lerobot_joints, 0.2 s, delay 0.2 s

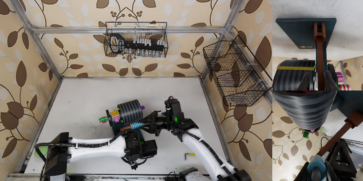R joints 19 65 46 -23 -54 87, 224 -80 226, 13 91 -40, -60 -24 -76, 26. L joints -77 111 91 -76 -39 80, 179 -7 145, 60 23 -77, -35 94 0, 23. Camera -112 -78 901, 63 3 -78, 2 -100 -2
{"right_j1.pos": 19.2, "right_j2.pos": 65.5, "right_j3.pos": 45.9, "right_j4.pos": -23.4, "right_j5.pos": -54.2, "right_j6.pos": 87.1, "right_grip.pos": 29, "left_j1.pos": -77.2, "left_j2.pos": 110.8, "left_j3.pos": 90.8, "left_j4.pos": -76.2, "left_j5.pos": -39.4, "left_j6.pos": 80.1, "left_grip.pos": 25}

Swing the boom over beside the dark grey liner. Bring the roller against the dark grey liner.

{"right_j1.pos": 19.2, "right_j2.pos": 65.5, "right_j3.pos": 45.9, "right_j4.pos": -23.4, "right_j5.pos": -54.2, "right_j6.pos": 87.3, "right_grip.pos": 0, "left_j1.pos": -79.1, "left_j2.pos": 111.0, "left_j3.pos": 95.4, "left_j4.pos": -83.3, "left_j5.pos": -40.0, "left_j6.pos": 76.6, "left_grip.pos": 25}
